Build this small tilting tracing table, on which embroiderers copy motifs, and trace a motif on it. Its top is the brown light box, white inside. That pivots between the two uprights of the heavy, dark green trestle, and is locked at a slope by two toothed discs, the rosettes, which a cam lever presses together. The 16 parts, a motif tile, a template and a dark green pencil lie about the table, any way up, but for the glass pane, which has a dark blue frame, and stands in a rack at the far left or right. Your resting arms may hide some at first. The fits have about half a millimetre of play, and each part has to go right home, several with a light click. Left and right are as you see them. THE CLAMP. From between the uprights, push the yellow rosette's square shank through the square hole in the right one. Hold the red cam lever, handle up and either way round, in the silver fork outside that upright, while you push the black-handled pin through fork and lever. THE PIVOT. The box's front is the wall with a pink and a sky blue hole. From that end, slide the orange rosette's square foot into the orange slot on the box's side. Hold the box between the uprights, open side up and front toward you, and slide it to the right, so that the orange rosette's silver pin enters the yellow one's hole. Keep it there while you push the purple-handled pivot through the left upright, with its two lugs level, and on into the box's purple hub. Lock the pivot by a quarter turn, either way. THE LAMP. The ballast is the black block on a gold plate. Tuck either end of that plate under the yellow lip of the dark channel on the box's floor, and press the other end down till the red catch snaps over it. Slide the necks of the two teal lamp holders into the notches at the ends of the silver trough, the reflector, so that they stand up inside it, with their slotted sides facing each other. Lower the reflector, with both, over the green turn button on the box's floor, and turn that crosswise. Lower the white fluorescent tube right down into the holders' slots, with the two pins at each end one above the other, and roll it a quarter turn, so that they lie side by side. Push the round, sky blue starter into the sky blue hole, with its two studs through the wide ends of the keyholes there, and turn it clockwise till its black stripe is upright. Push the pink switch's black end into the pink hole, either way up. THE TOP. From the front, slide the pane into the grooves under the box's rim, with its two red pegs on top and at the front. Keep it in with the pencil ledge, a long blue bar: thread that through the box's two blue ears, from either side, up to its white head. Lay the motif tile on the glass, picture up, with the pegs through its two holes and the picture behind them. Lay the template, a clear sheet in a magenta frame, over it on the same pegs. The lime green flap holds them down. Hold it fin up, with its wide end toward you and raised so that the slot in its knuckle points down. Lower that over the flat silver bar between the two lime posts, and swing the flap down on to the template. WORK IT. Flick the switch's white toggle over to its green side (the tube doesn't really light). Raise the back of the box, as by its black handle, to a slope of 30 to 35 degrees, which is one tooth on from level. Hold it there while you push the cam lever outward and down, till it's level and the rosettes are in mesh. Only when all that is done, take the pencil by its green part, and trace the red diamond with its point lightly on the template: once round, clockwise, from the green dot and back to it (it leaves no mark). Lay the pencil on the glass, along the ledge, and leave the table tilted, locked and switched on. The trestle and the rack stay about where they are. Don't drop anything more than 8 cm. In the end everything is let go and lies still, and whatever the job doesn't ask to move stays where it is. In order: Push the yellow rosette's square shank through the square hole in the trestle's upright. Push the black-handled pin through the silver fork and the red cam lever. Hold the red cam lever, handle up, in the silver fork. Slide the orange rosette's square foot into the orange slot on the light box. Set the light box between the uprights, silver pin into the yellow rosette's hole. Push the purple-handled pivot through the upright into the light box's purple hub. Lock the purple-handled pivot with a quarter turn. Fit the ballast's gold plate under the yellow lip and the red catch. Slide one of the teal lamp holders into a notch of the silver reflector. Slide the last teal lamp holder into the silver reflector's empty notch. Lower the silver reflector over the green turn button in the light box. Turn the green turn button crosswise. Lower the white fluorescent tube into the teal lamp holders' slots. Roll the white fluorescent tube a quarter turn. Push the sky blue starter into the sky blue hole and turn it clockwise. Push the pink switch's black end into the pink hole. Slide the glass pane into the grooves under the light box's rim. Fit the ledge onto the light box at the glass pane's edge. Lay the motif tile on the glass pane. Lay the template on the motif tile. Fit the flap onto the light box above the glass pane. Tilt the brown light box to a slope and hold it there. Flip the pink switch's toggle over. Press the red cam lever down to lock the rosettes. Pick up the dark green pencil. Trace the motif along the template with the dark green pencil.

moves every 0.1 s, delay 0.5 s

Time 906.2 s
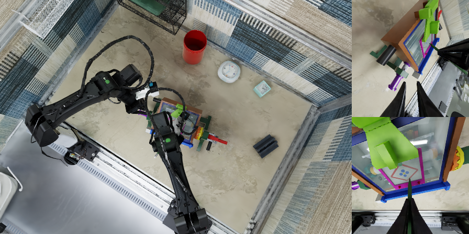C580 R493761277509597522580506441007 L469755301552579466526447419021

R497503497
R498502498
R498502498
R499502498
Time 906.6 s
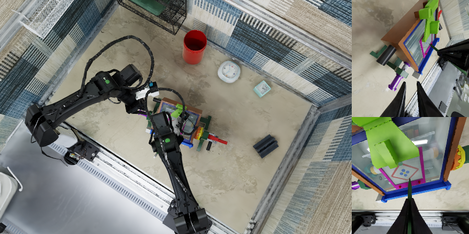C580 R493761277509597522580506440007 L469755301552579466526447419021

R499501498
hold
hold
hold
hold
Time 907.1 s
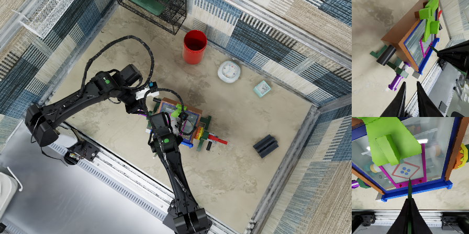C580 R492761276509597522581506441007 L469755301552579466526447419021

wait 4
R500500501
R499500502
R499499502
R499498504
R498498505
R497497507
R497496509
R496495511
R495495512
